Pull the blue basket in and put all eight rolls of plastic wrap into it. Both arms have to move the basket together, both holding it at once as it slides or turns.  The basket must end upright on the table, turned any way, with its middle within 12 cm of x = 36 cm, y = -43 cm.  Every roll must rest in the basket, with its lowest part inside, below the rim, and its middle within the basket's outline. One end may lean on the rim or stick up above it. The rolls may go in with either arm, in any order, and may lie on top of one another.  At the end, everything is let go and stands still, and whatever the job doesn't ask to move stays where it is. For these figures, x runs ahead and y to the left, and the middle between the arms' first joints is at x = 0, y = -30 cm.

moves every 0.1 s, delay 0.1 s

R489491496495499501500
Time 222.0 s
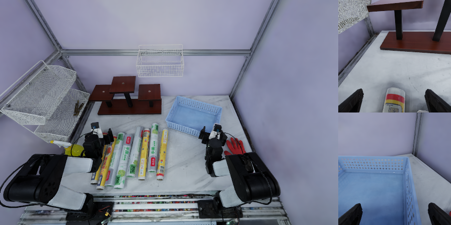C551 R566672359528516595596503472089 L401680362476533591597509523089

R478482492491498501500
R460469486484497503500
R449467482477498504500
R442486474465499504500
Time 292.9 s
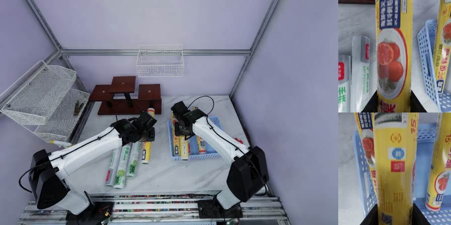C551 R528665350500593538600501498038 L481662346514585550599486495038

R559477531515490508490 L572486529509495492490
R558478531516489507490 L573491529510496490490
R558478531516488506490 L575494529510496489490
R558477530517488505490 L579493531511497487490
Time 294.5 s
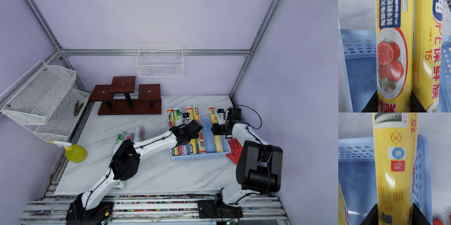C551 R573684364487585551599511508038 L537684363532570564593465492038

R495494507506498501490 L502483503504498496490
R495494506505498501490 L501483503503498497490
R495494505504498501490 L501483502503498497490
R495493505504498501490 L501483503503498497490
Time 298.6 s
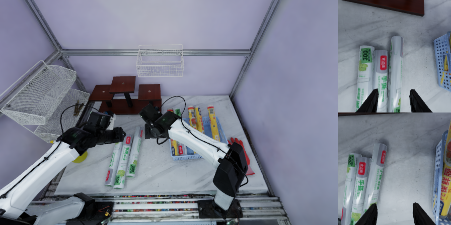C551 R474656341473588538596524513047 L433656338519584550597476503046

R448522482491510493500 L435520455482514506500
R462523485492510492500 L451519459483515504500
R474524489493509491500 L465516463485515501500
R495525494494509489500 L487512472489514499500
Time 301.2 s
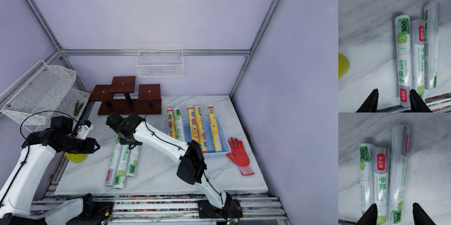C551 R455663336483593532598517502049 L411661325521593531598480494046

R491544493493505486507
R491568489490506479500
R499575489490505480500
R511571491491504482500
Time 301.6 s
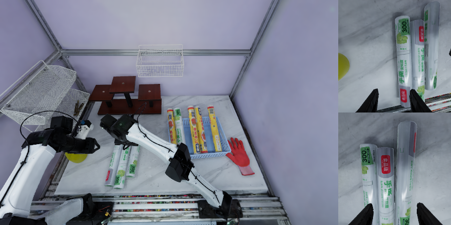C551 R448671337488595530599513498058 L411661325520593532598480494046

R519548494494503486500
R506523504500502497500
R501517507
R502516507
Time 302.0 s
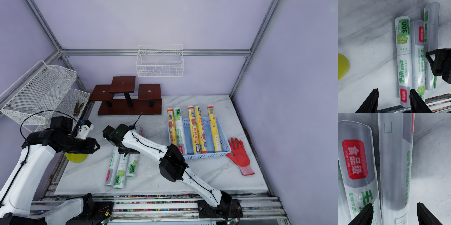C551 R452689333503598522600498496058 L411661325520593532598480494046

R502508509502501502500
R502503510503501503500
R501504510503500503500
R501507509503500503500
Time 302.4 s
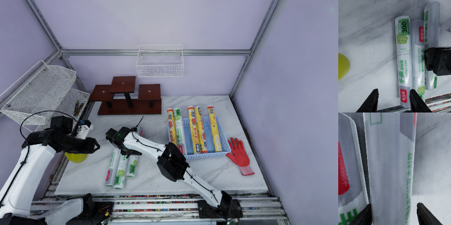C551 R453696334505598522600496495058 L411661325520593532598481494046

R500504507502500502500
R500501506
R500497504
R502497503
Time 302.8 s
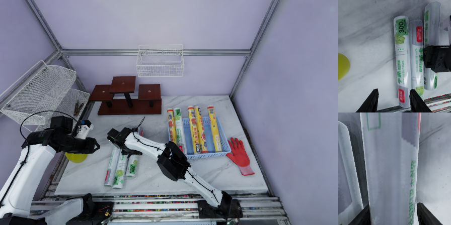C551 R453697335503597523600498494058 L410661325520593532598481494046

R503498502
R503498502
R503498502
R503498502
R502497501
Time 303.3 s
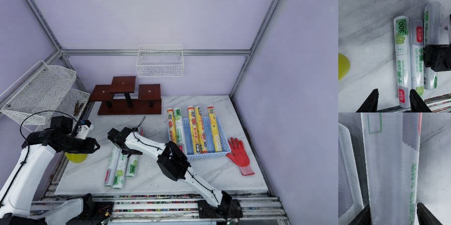C551 R453698336503597523600499494058 L410661325520593532598481494046

R502497500
R501497499
R501497499
hold
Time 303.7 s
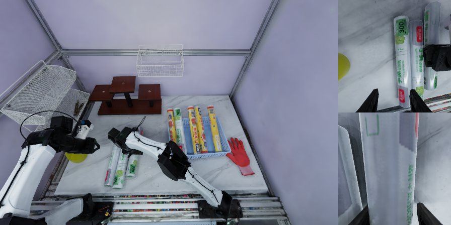C551 R453697336502597523600499495058 L410661325520593532598481494046

hold
hold
hold
hold
R500501499500500500460 L500500500500500500511
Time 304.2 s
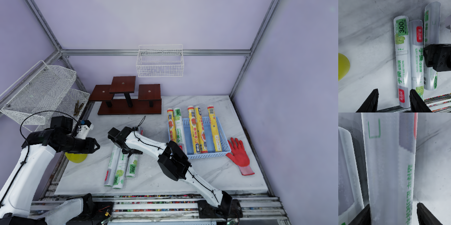C551 R453697336502597524600499495058 L410661325520593532598481494046

R500501500500500500460 L500500500500500500511
R500501499500500499460 L500500500500500500506
R500501499500500499460
R500501499500500500460
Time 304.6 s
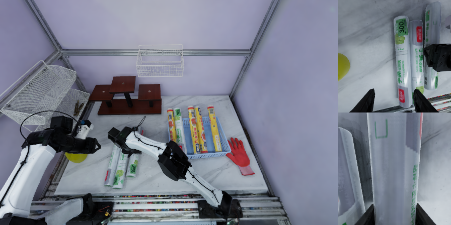C551 R453697337502597524600499495047 L410661325520593532598481494057

hold
R501486501
R501472500
R509449503501500500490 L508512497500499504500
R515435506503499500490 L516524494501497507500
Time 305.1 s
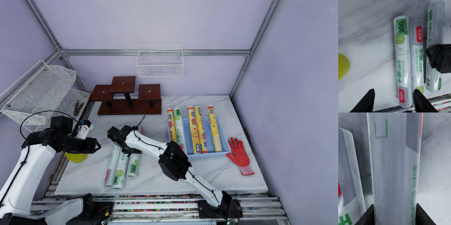C551 R453689337502597524600500495047 L410662325519593532598481495057

R539440511505498499490 L528542489502495511500
R560444516507498498490 L533550489504492514500
R575446522510498499490 L524550500506490513500
R568440532515497504490 L513546512507488511500
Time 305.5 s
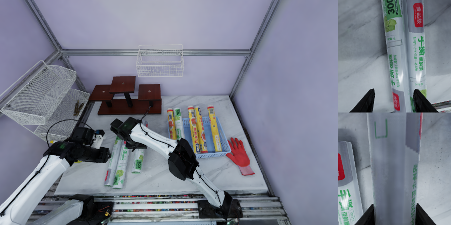C551 R467677337507597524600494496047 L422676318511595528599491490057

R561446536518496506490 L500533522508487507500
R559456534517494505490 L498525524508490504500
R562471533515494504490 L498518522507494501500
R565480534514493503490 L498516518506497500500
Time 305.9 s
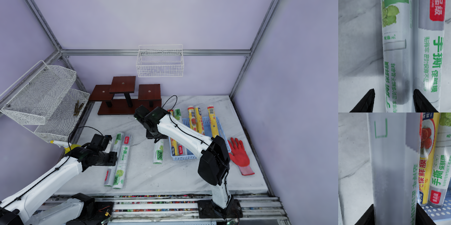C551 R495662345504593535600497497047 L423689321501595532600499499057

R566486535513493503490 L496515514504498500500
R564487536513492504490 L493514511503499501500
R561488536513491505490 L494516510
R560488536513490506490 L495520508
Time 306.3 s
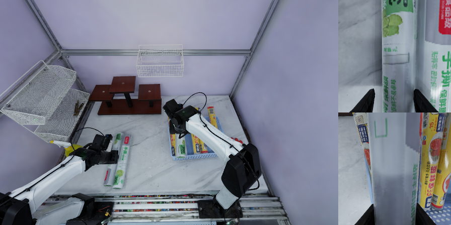C551 R523661352506591541600495496047 L422693325502593536600497501057

R559488537513489506490 L496516505
R559487538514488506490 L497509503
R557489538514487505490 L497503502
R556490538515487504490 L497502500
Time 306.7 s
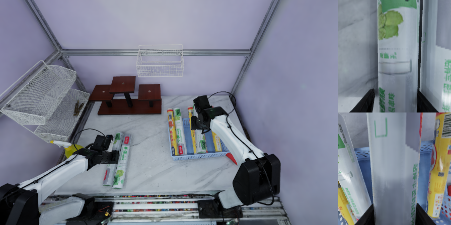C551 R546662357504590544600497497047 L422697326502594535600498501057

R540501533514487504490 L497503499
R526512529514487504490 L497503498
R504522523512488504490 L497502498
R490526521511489504490 L498502498
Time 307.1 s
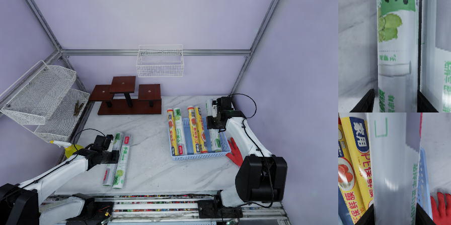C551 R565669361501588548600498501047 L422697327501593536600498500057

R486520522512492504490 L498502498
R488517520510494503490 L498501498
R489516518509496503490 L499501498
R490517517508496503490
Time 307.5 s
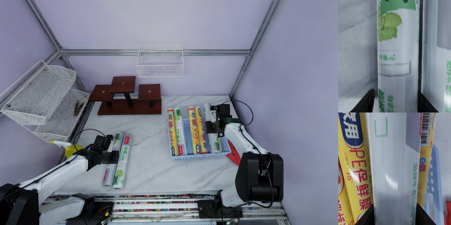C551 R564676362499586551600498505047 L421697327501593536600499500057

R491511516507496503490
R492506515506497504490
R493506512504497504490
R493506511503497504490
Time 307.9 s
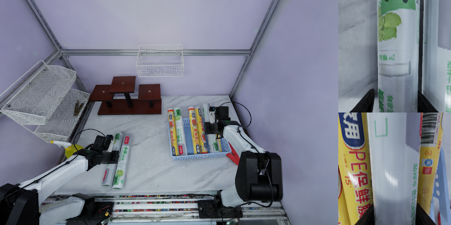C551 R563677363499584554600498506047 L421697327500593536600499500057

R493506511503497503490
R493506511503497503490
R495505509503498502490
R496499508503499502490 L502500501
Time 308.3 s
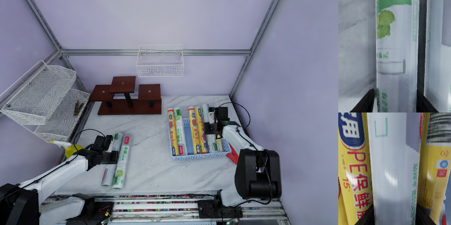C551 R563681364497585553600500507047 L421697326499593536600501501057

R497489509505499501490 L502500501
R498488508505499501490 L502500501
R498490506504499501490 L502499501
R499491505503499501490 L502500501
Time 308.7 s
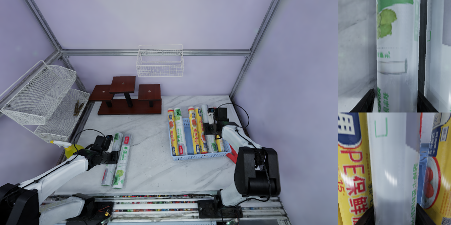C551 R562681365495584554600501508047 L421697326499594535600501501057

R499492504 L502500501
R500492503 L502499501
R501493502 L501499501
R501495501 L501499502
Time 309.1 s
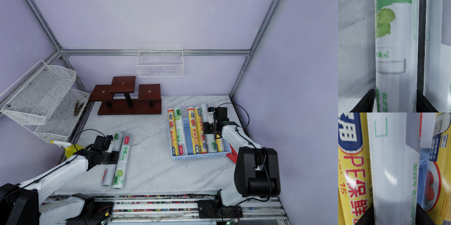C551 R562680366494583555600502508047 L421697326500594535600500500057

R501497500
R500497499
R501498499
R501498499
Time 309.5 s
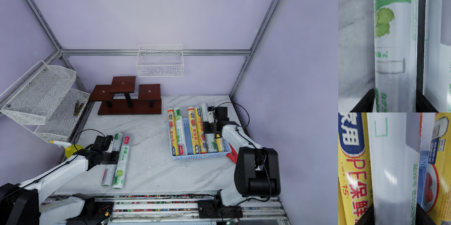C551 R562679366494583556600501509047 L421697326500594535600500500057

hold
hold
R500502498
R500502499
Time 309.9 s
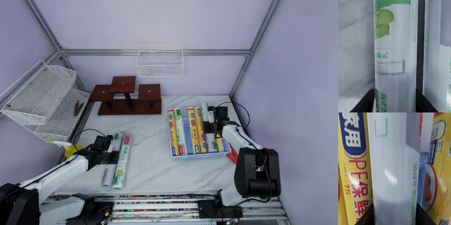C551 R562679366494583556600501509047 L421697326500594535600500500057

hold
hold
R501495498500501499514 L500499501500500500460
R501489496500501499509 L500499501500500500460
R503473491500501499508 L499499500500499500460
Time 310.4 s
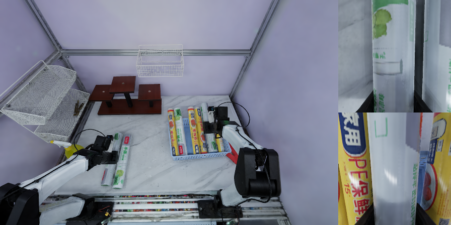C551 R562677366494582557600501509058 L421697326500593535600499500047

R504465484 L499499500500499500460
R514471461492503500500 L499499500500500500460
R522481442487504500500 L500499500
R531495426482505500500 L500483500
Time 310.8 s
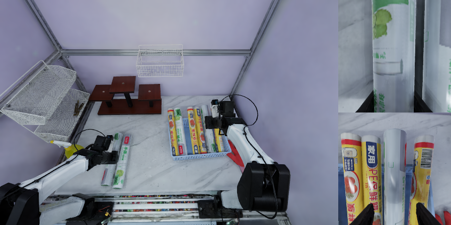C551 R565659362496577563600499506056 L421697326500593535600499500047

R531503422481505501500 L500467500
R523512431481503502500 L512446505502500499490
R515517440481501503500 L524430511505500498490
R504524459483499504500 L547437517506499497490
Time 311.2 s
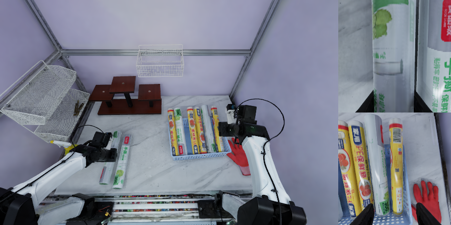C551 R576652343503581559600497499056 L424685328501593536600499500047

R498527473485498504500 L562451519506498497490
R494525484488498504500 L569468519505496497490
R495523488489499504500 L569476522505494498490
R496522489490499504500 L568472527508492497490
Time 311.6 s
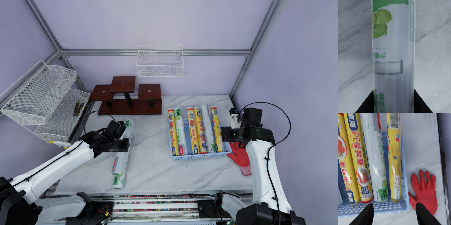C551 R576653339502584555600498500056 L448673334506592539600496494047

R496521490491499504500 L570466532510492496490
R497520492492499503500 L572463534512492495490
R498516494493500502500 L572464533512493495490
R500509497496500501500 L572470531511494494490
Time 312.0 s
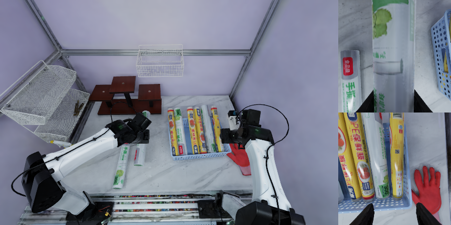C551 R575658337499587549600501501056 L474664344509588547600491496047

R500503499 L572475530511494494490
L573482531512495492490
L575487531512495491490
L577490531513496489490
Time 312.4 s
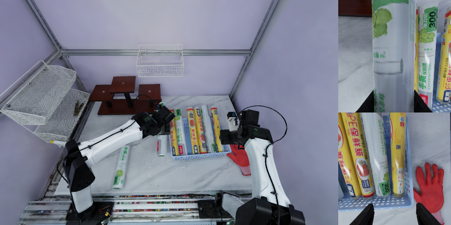C551 R575659336499588547600501501056 L499661354515583554599484497047

L580489533514496488490
L575493531514496488490
L570497528514496488490
L542511517510496492490
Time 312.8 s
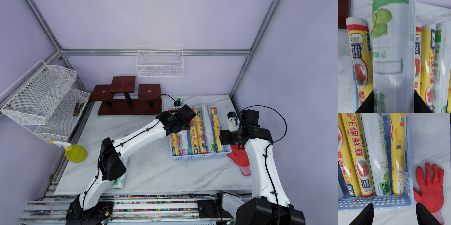C551 R575659336499588547600501501056 L526662363524575562596473495047

L518523508507496495490
L502524502505497498490
L503508503507497495490
L502490505509497493490
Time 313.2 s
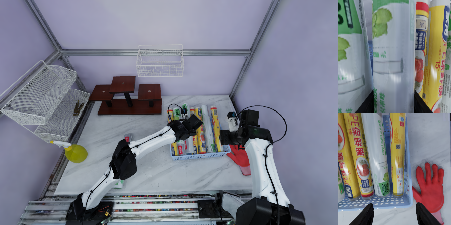C551 R575659336499588547600501501056 L531679362524575562596473495047

L498491505507497495490
L497490505506497496490
L496490505505497498490
L495489505505497499490
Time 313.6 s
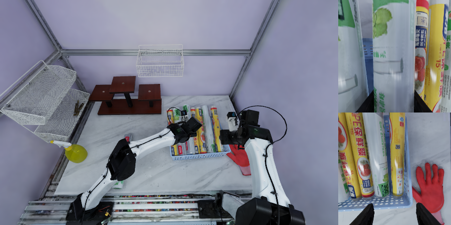C551 R575659336499588547600501501056 L532679363527572564595470495047

L495489504504497500490
L495489504504497500490
L494489504504497500490
L494489504504497500490
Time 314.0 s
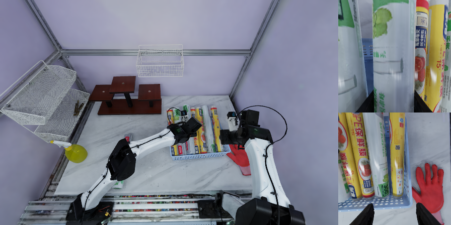C551 R575658336499588548600501501056 L532679363527572564595469495047

L495490503504497500490
L495490503503498500490
L495490503
L496492503
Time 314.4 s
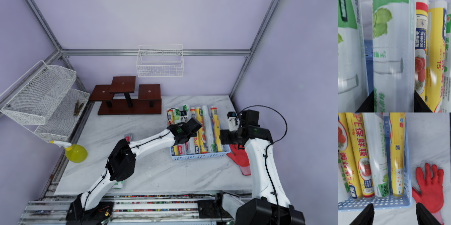C551 R575658336499588548600501501056 L532679363526570566595469495047

L498493502
L500495502
L501497501
L501497501
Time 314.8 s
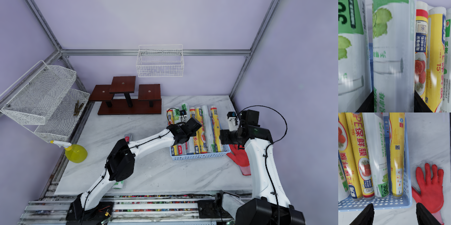C551 R575658336499588548600501501056 L531678364525570568595470496047

L501497500
L501497500
L502498499
L503500499
L504500498
